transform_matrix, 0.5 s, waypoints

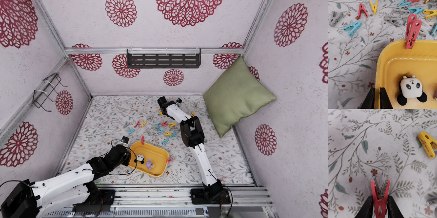R 535 -146 34, 48 -38 -79, -66 -75 -4, 20. L 220 152 70, 65 -23 -72, -34 -94 0, 7. Camera -127 -61 883, 64 0 -77, -1 -100 0
right matrix: 0.578 -0.662 0.478 0.535 -0.545 -0.749 -0.378 -0.146 0.607 -0.042 -0.793 0.034; gripper: 0.020
left matrix: 0.678 -0.341 0.652 0.220 -0.247 -0.940 -0.235 0.152 0.693 -0.002 -0.721 0.070; gripper: 0.007

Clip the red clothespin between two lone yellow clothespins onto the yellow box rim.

right matrix: 0.713 -0.318 0.625 0.485 -0.287 -0.946 -0.153 -0.173 0.640 -0.070 -0.766 0.073; gripper: 0.014
left matrix: 0.677 -0.342 0.651 0.220 -0.249 -0.940 -0.235 0.152 0.692 -0.003 -0.722 0.070; gripper: 0.002
